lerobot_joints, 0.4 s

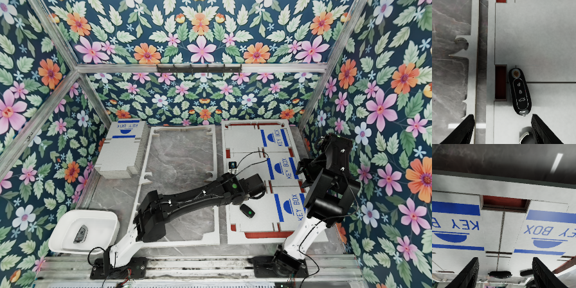R joints -29 111 95 -82 -15 53, 310 -431 133, -1 29 -96, -99 -10 -2, 61. L joints -69 132 123 -66 -29 -65, 264 -134 133, 53 -3 -85, 0 -100 4, 65. Camera -107 -62 916, 62 0 -79, -1 -100 0
{"right_j1.pos": -29.1, "right_j2.pos": 111.0, "right_j3.pos": 94.9, "right_j4.pos": -82.4, "right_j5.pos": -14.9, "right_j6.pos": 53.2, "right_grip.pos": 65, "left_j1.pos": -68.8, "left_j2.pos": 131.9, "left_j3.pos": 123.5, "left_j4.pos": -66.4, "left_j5.pos": -28.9, "left_j6.pos": -65.2, "left_grip.pos": 70}

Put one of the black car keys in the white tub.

{"right_j1.pos": -29.1, "right_j2.pos": 111.0, "right_j3.pos": 94.9, "right_j4.pos": -82.4, "right_j5.pos": -14.9, "right_j6.pos": 53.2, "right_grip.pos": 64, "left_j1.pos": -70.1, "left_j2.pos": 140.1, "left_j3.pos": 134.2, "left_j4.pos": -72.6, "left_j5.pos": -32.5, "left_j6.pos": -67.4, "left_grip.pos": 71}
